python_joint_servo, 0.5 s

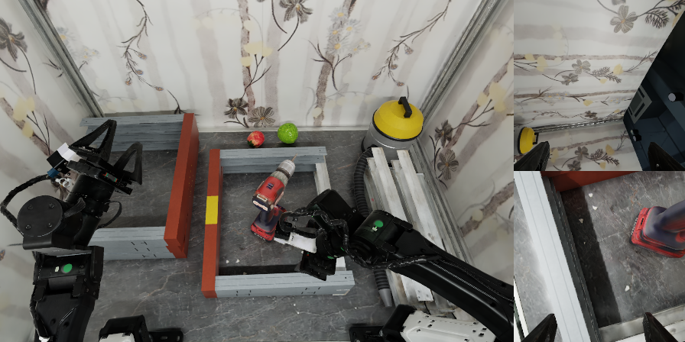R joints 44 68 55 -52 -11 -28, 174 -90 165, 15 42 -89, 96 -27 4, 73. L joints 6 44 46 15 25 -103, 296 259 449, 90 -35 25, -21 16 96, 84. Camera -81 20 876, 57 -1 -82, -2 -100 -1
right.servo_j([0.768, 1.186, 0.967, -0.913, -0.183, -0.493])
right.gripper.move(0.073)
left.servo_j([0.104, 0.760, 0.796, 0.265, 0.435, -1.799])
left.gripper.move(0.084)

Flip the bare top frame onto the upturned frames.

right.servo_j([0.938, 1.277, 0.960, -0.821, -0.290, -0.576])
right.gripper.move(0.074)
left.servo_j([0.130, 0.740, 0.804, 0.409, 0.423, -1.851])
